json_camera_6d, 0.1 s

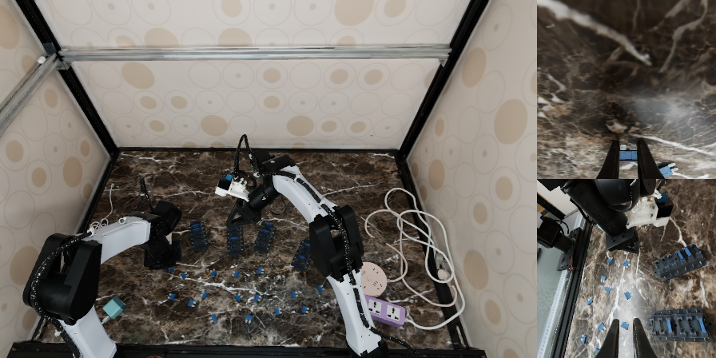R -107 121 883, -74 62 24, -3 -39 92, 14. L -300 265 959, 1 63 78, 98 -16 11, 16. Camera 929, -1 -62 -79
{"right": {"position": [-0.107, 0.121, 0.883], "rotation": [-0.668, -0.678, -0.306, -0.027, -0.390, 0.921], "gripper": 0.014}, "left": {"position": [-0.300, 0.265, 0.959], "rotation": [-0.195, -0.759, 0.622, 0.981, -0.159, 0.114], "gripper": 0.016}}

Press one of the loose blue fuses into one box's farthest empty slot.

{"right": {"position": [-0.107, 0.121, 0.883], "rotation": [-0.667, -0.678, -0.309, -0.029, -0.391, 0.920], "gripper": 0.013}, "left": {"position": [-0.301, 0.258, 0.946], "rotation": [-0.184, -0.758, 0.626, 0.983, -0.140, 0.120], "gripper": 0.009}}
